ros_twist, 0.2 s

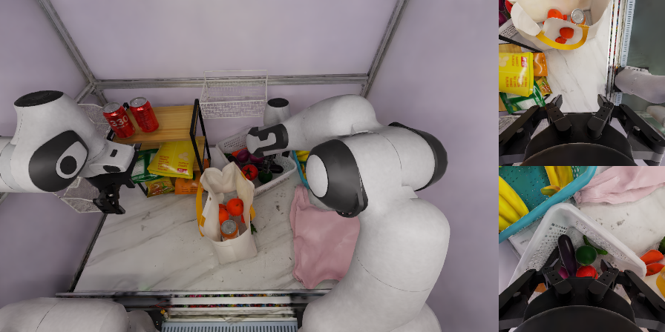R 601 -164 119, 3 3 -100, -91 41 -2, 85. L 304 277 339, 0 0 -100, -100 1 0, 76. Camera -33 -81 881, 63 1 -77, -1 -100 -2

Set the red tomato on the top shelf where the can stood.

right_twist: {linear: {x: 0.007, y: 0.052, z: 0.036}, angular: {x: 0.15, y: -0.14, z: 0.67}}
right_gripper: {position: 0.085}
left_twist: {linear: {x: 0.000, y: 0.000, z: 0.000}, angular: {x: 0.00, y: 0.00, z: 0.00}}
left_gripper: {position: 0.077}
